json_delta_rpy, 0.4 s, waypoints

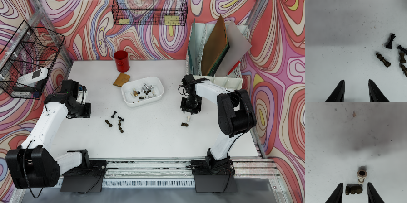R 283 -215 52, 3 2 -100, -23 -97 -3, 35. L 234 309 136, 33 0 -94, -1 -100 0, 38. Camera -196 -28 879, 56 1 -83, 0 -100 -1

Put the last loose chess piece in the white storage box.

{"right": {"position": {"x": -10.9, "y": -6.0, "z": -6.0}, "rotation": {"roll": -1.0, "pitch": 2.0, "yaw": -0.1}, "grip": 0.40}, "left": {"position": {"x": -0.2, "y": 0.0, "z": 0.1}, "grip": 0.43}}
